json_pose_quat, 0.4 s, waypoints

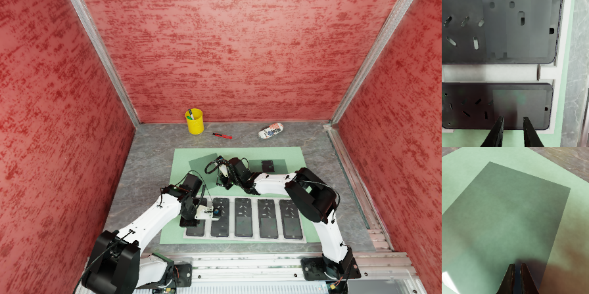R 403 78 19, 54 51 -67, 69 -72 0, 4. L 184 187 61, 1 -17 -98, -100 9 -2, 22. Camera -86 87 883, 61 -1 -79, -4 -100 -2
{"right": {"position": [0.403, 0.078, 0.019], "rotation": [0.150, -0.848, -0.340, -0.378], "gripper": 0.004}, "left": {"position": [0.184, 0.187, 0.061], "rotation": [0.057, 0.671, -0.736, 0.066], "gripper": 0.022}}

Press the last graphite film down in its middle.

{"right": {"position": [0.402, 0.058, 0.101], "rotation": [0.150, -0.845, -0.318, -0.403], "gripper": 0.066}, "left": {"position": [0.190, 0.206, 0.113], "rotation": [0.060, 0.713, -0.689, 0.112], "gripper": 0.093}}
